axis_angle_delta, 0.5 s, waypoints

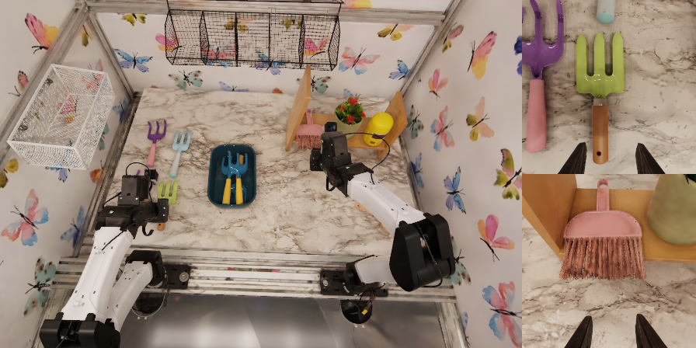R 376 -204 145, 73 3 -68, 3 -100 -2, 38. L 185 303 98, 46 1 -89, 2 -100 0, 44. Camera -126 -6 914, 48 0 -88, 3 -100 2

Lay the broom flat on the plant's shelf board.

right position: -3.0 -1.2 -0.2; rotation: -0.28 0.88 -0.39 1.4; gripper: 3.8
left position: 0.0 0.0 0.0; rotation: 0.03 1.00 0.06 0.1; gripper: 4.4
